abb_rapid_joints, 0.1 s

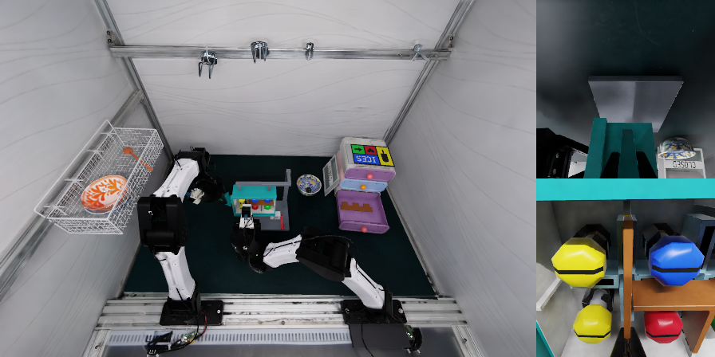R joints 69 135 79 47 69 10, 333 129 121, 100 -1 -6, -1 -100 -1, 3. L joints -2 111 97 -76 25 -91, 367 228 145, 0 -42 -91, 100 0 0, 10. Camera -125 64 865, 64 -2 -76, -1 -100 1
T_ROB_R: MoveAbsJ [69.4,135.0,79.0,46.5,69.3,9.7], vmax, fine, tool0;
T_ROB_R: g_MoveTo 3.0;
T_ROB_L: MoveAbsJ [-1.9,110.6,96.9,-75.5,24.8,-91.2], vmax, fine, tool0;
T_ROB_L: g_MoveTo 10.1;

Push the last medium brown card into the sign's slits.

T_ROB_R: MoveAbsJ [68.5,135.8,79.0,49.1,67.9,7.5], vmax, fine, tool0;
T_ROB_R: g_MoveTo 0.0;
T_ROB_L: g_MoveTo 0.0;
